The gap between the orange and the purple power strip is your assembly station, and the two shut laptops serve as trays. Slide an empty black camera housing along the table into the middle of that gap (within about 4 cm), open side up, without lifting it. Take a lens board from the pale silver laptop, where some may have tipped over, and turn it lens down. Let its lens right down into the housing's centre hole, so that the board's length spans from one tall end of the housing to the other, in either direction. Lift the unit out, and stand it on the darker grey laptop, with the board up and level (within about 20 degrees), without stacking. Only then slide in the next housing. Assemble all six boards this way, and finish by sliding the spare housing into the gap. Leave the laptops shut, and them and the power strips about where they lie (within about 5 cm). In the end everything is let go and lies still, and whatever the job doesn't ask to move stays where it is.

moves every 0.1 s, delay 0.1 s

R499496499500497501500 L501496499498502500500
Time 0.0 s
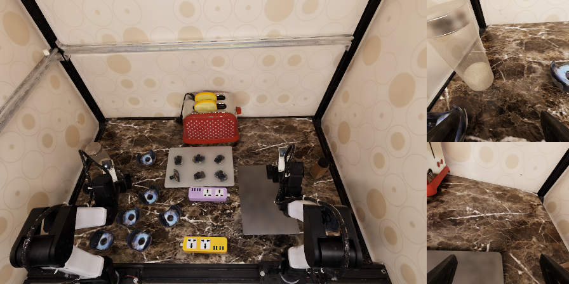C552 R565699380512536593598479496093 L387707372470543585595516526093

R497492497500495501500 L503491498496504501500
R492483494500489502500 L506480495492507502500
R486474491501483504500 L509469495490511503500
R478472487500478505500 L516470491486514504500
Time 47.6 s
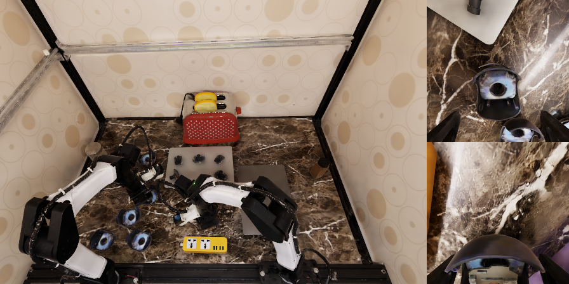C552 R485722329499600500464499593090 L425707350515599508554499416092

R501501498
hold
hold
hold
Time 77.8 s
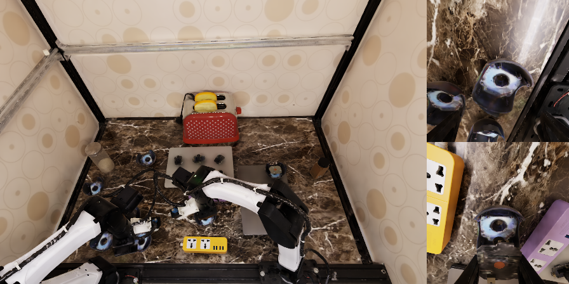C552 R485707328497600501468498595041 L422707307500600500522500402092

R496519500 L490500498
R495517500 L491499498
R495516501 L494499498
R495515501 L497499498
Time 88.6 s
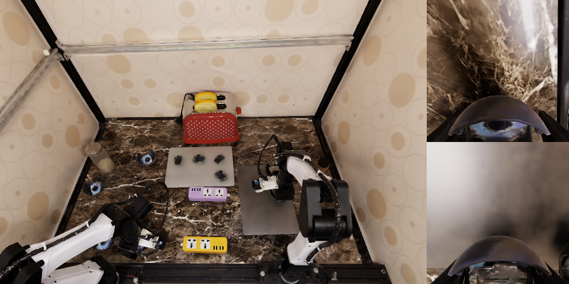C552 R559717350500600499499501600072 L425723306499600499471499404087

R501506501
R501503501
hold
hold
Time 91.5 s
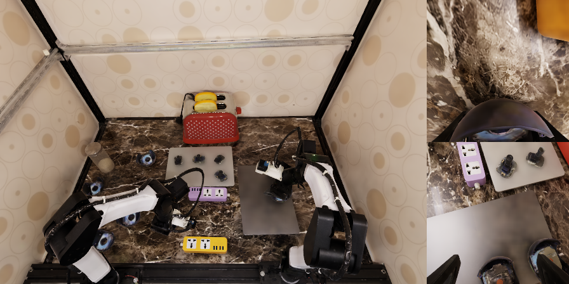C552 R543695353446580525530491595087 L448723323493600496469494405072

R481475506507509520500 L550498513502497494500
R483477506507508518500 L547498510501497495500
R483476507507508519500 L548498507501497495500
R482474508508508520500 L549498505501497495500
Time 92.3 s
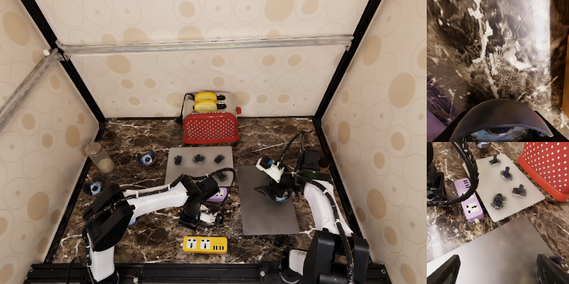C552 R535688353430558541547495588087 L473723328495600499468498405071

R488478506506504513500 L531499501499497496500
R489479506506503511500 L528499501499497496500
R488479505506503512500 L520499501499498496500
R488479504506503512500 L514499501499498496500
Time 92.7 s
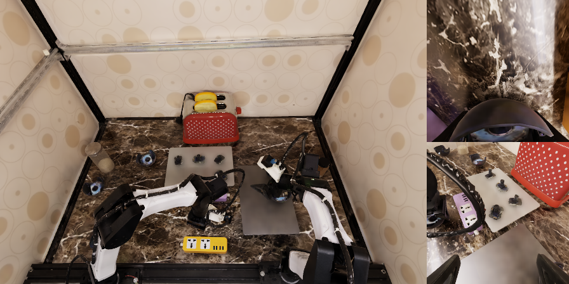C552 R533686354427549547553497585087 L481723328496600499469498405071

R487478504507503512500 L511499502499498497500
R488477505507503512500 L510499502499498497500
R490478505507502509500 L510499502500498496500
R491479505506502509500 L510499502500499496500
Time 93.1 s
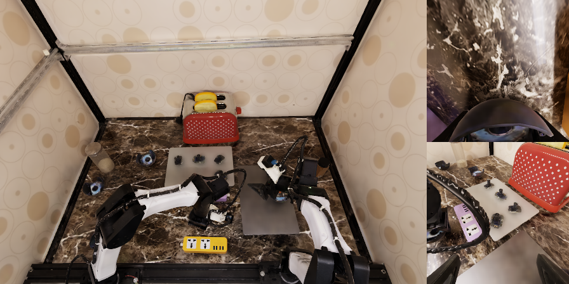C552 R531684354425541552557501582087 L482723328496600499470498405071

R491479505507501508500 L509499501500499497500
R492481503506500507500 L507499501
R494482503506500505500 L504499501
R495483502505499503500
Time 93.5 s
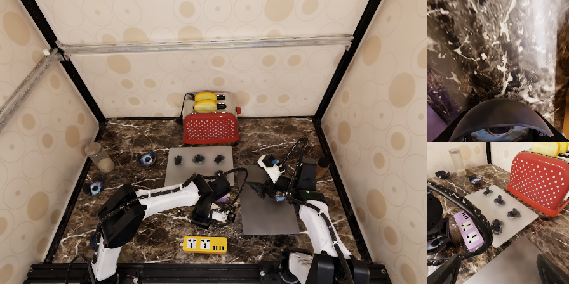C552 R529682355424535555560503580087 L484723329499600499471499404071

R495486501505499502500
R495487500504498502500
R495487500504498502500
R496489500504499502500
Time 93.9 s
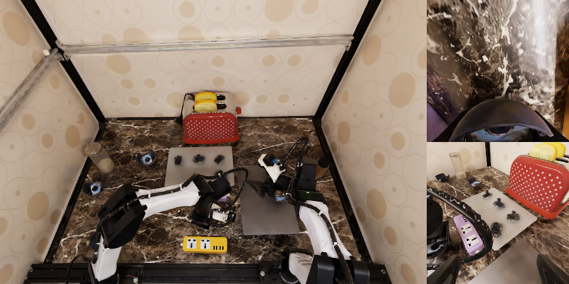C552 R529681356424534556560503580087 L485723329499600499471499404071

R497492501503499501500
R499496501
hold
hold
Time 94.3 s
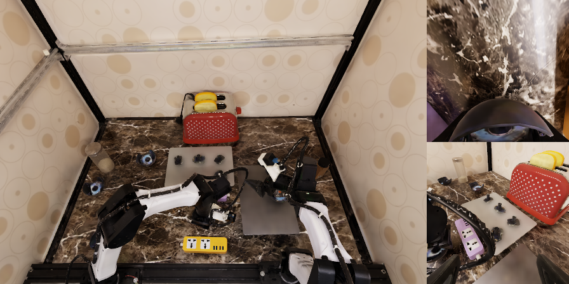C552 R528678355423530556559501581087 L485723329499600499471499404071

hold
L499500500500500500522
L499499500500500500522
L499492500500500500513
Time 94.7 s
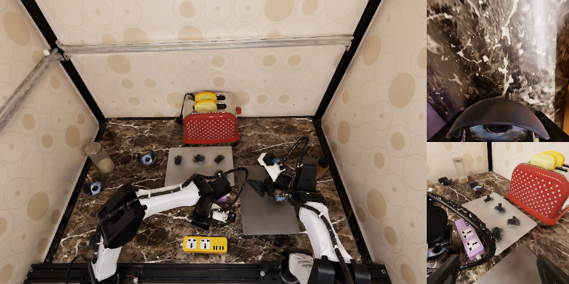C552 R528678355423530556559501581087 L485723329499600499471499404086

L500485500
L500471502500498499500
L500460504501496497500
L501453508501491494500
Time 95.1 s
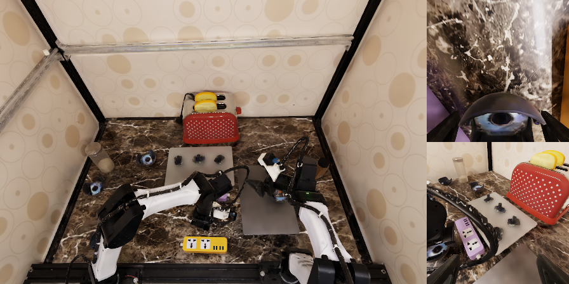C552 R528678356423530556559501581087 L486720329500600499471499404092

L501448512502486491500
L501448517503481488500
L502451519503479486500
L503457521502477485500
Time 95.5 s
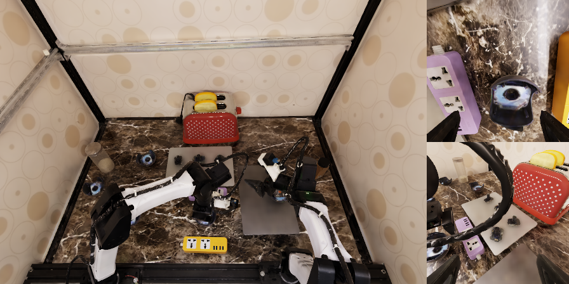C552 R528678356423530556559501581087 L487707334507600503483504401092

L506461523502477484500
L509467529503477484500
L512471534504477483500
L515475539505476482500
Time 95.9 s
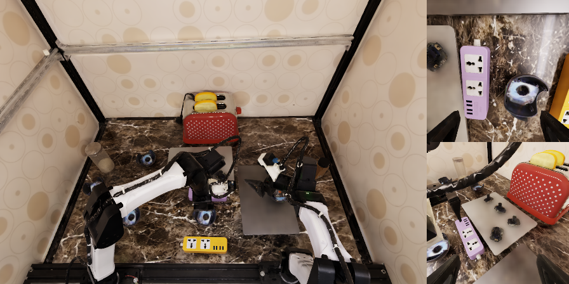C552 R528678356423530556559501581087 L488700340516599506503506400092

L517480542506476481500
L518485544506476481500
L519489545506477481500
L519497544506477481500
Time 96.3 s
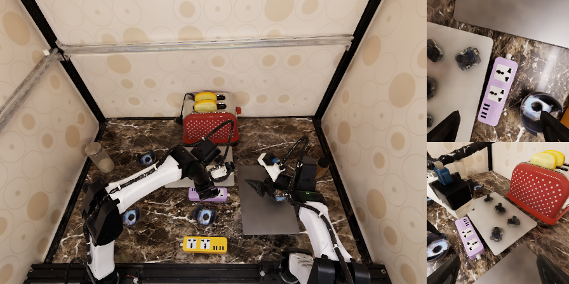C552 R528678356423530556559501581087 L491695352528595517530509405092

L519506543505476481500
L517515538505477482500
L513522532504479484500
L510521527504482487500
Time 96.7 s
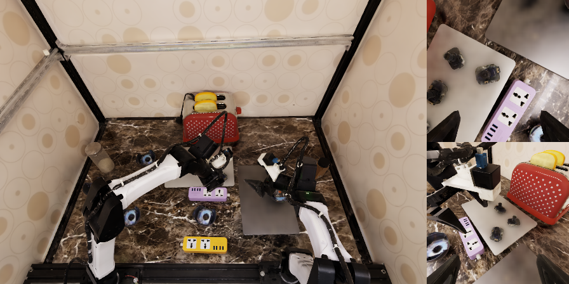C552 R528678356423531556559501581087 L495697362537589528551506414092

L509516526505484488500
L508510525506486489500
L506509523506488491500
L503508521506490492500
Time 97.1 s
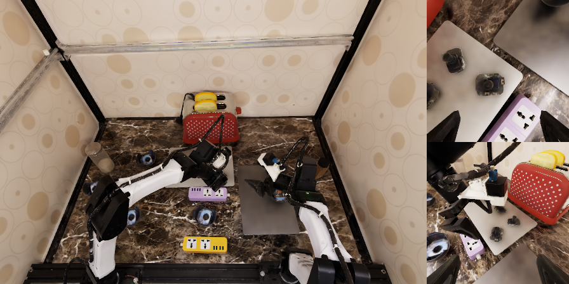C552 R528678356423531556559501581087 L498703366541585533562501421092

L502508519505491494500
L500507516504492495500
L500506516504492495500
L499508515504493496500
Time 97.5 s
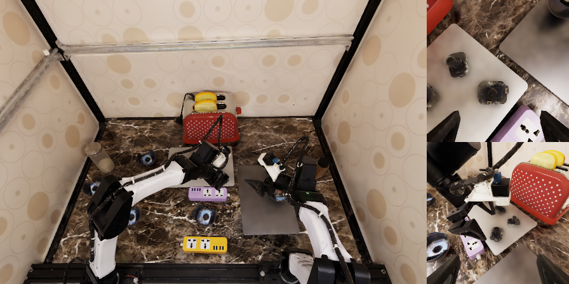C552 R528678356423531556559501581087 L499705369543582537567500425092

L499509515504493496500
L498508513504494497500
L498506511503495498500
L497503510503496498500
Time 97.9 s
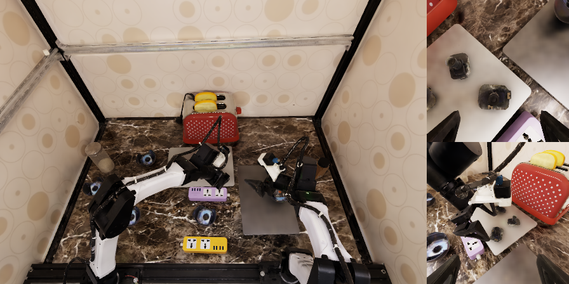C552 R528678356423531556559501581087 L500706371543581540569499428092

L497502509503497498500
L497502509503497499500
L497502508503497499500
L497502507502497499500
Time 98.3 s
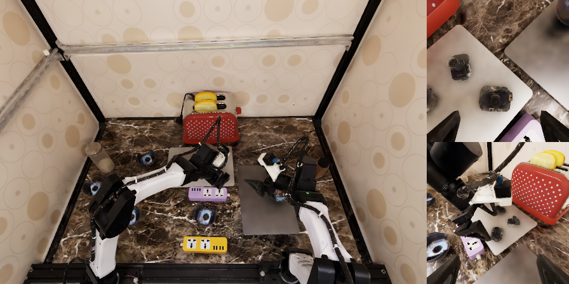C552 R528678356423531556559501581087 L500707372543580541570499429092

L498502504
L499501502
hold
hold
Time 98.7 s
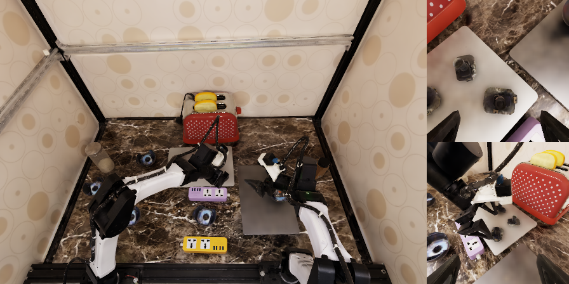C552 R528678356423531556559501581087 L499707373543579544572499431092

hold
hold
L503508501500501501491
L505514503500501501491
L507518504500501500482
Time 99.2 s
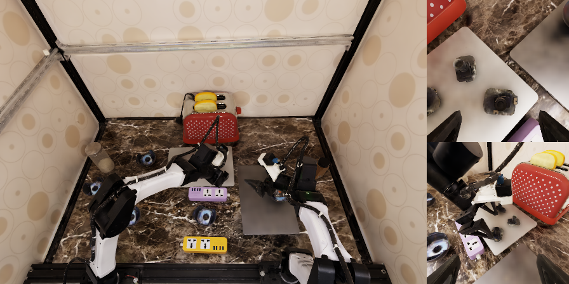C552 R528678356423531556559501581087 L499708373543579544572499431086

L506511504500501500482
L507505504501501499482
L507501504502501498482
L508501505502501498482
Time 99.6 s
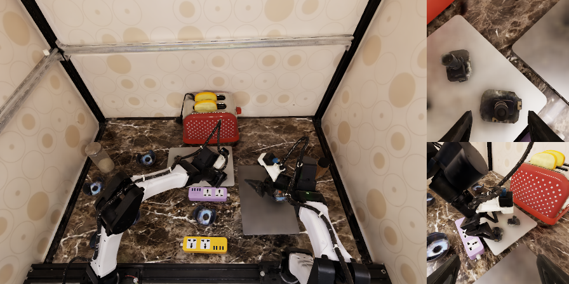C552 R528678356423531556559501581087 L500714374542581542572499431060

L507502505502501499488
L507504504501501499495
L507503504
L508500505
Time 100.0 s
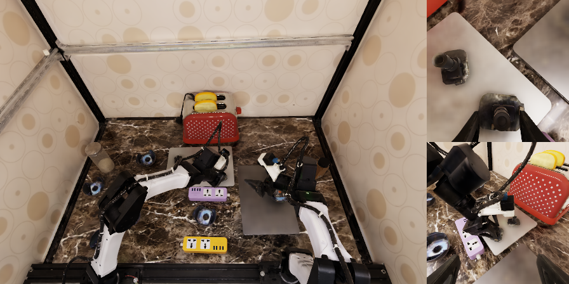C552 R528678356423531556559501581087 L500717375542581542572499431045

L507496504
L507493504
L506493503
L506493503
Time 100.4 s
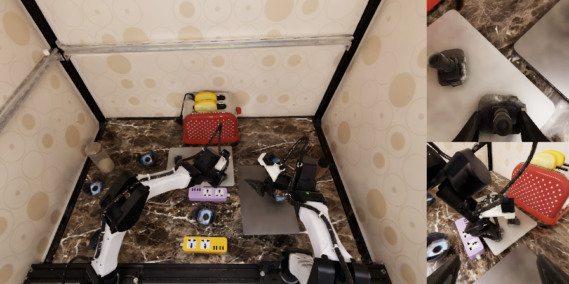C552 R528678356423531556559501581087 L501718375542580542572499431045

L506493503
L506493503
L505493503
L504494502
L503497500
L502499499
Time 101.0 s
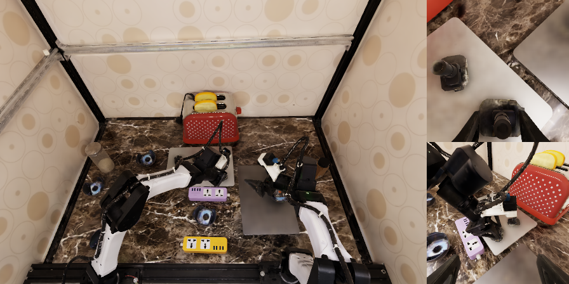C552 R528678356423531556559501581087 L502717376543579543572499431045

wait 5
R500500500500500500491 L499501499500500500491
R500500500500500500491 L499501500500500500491
R500500500500500500492 L499501500500500500482
L500501499500500500482
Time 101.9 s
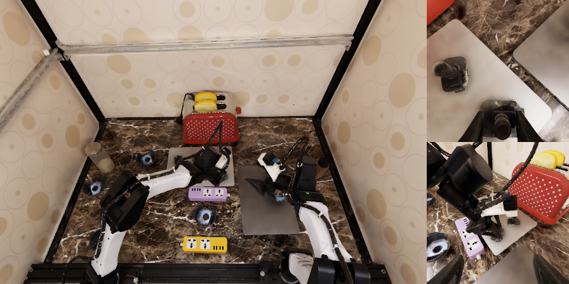C552 R528678356423531556559501581078 L502716376543579544572499431033

L500501499500500501482
L500501500500500501486
L499496500499500499488
L499491499499500498489
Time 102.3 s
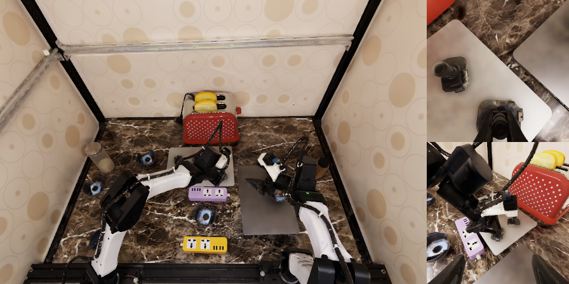C552 R528678356423531556559501581076 L502716376543579544572499431015

R497499499501500501500 L499481498496499494494
R494498499502499501500 L499470497494499489494
R491497498503499501500 L494461494490498482494
R489497497503498502500 L490452491488498477490
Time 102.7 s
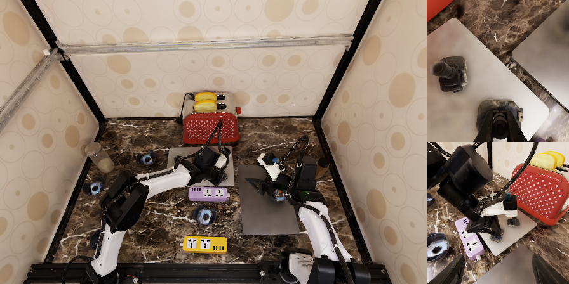C552 R527678356422530555558501581076 L502716376546579541572494431015

R484496495505498503500 L485448487487497474490
R480496494506497504500 L485450484487497472490
R476495493508497505500 L486453481486498471490
R477492495509498506500 L487455480486499470490
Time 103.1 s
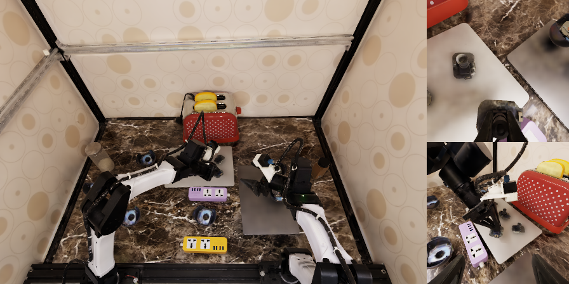C552 R522677354420526553555498584076 L496705374560573534572471437015

R476490495511498506500 L488453481487499470490
R474487496512498507500 L488451482487499469490
R473485496513497507500 L488449482488499469490
R473485496513498508500 L487448482488499469490
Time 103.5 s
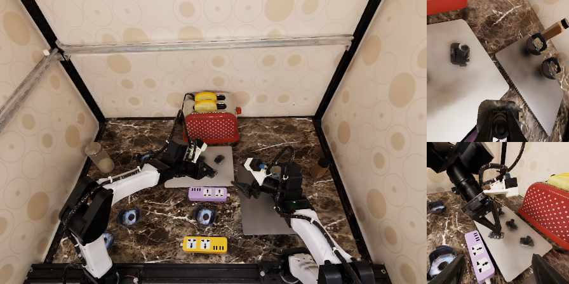C552 R514676352416519551551495586076 L490698369573562528566448445015

R474487497512498508500 L486448481488499469490
R474488496512498508500 L486448481488500469490
R474486496512498508500 L485448481489500470490
R474484496513499508500 L485447481489500470490
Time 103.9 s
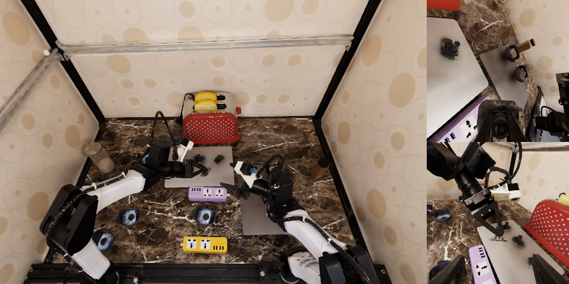C552 R503672350412508546545488589076 L484687365587543525549423460015

R475485496512499508500 L484447480489500470490
R477486497511500508500 L483446480490500470490
R478487498510500508500 L483448481490501471490
R478487498510500508500 L483449481491501472490
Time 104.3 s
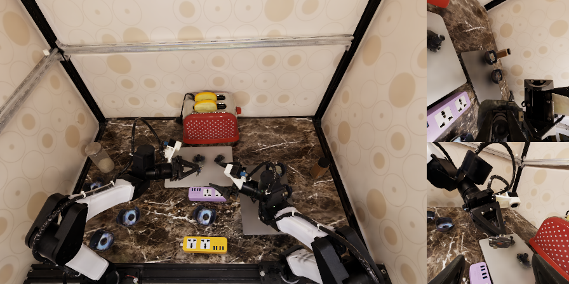C552 R494670349409500542541482589076 L479679361594525524532409472015

R475485502510500507500 L487455484494501477490
R474482505509501507500 L490461486498502483490
R476479508509501506500 L493467489500502487490
R481481509507502506500 L494474491502502491490
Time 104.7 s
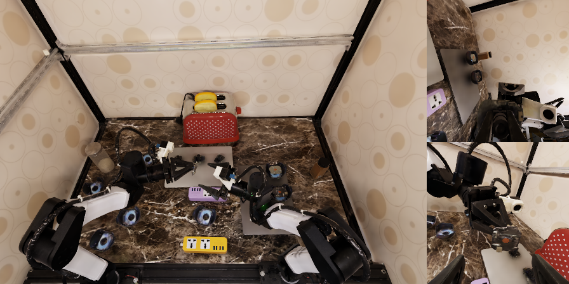C552 R484669349408494538539478590076 L475670358597506525511402483015

R486485509505503504500 L495482491502501494490
R488489507504503503500 L495486492503501496490
R490491506503503503500 L495488493503501497490
R491494505502502502500 L496488493503501498490
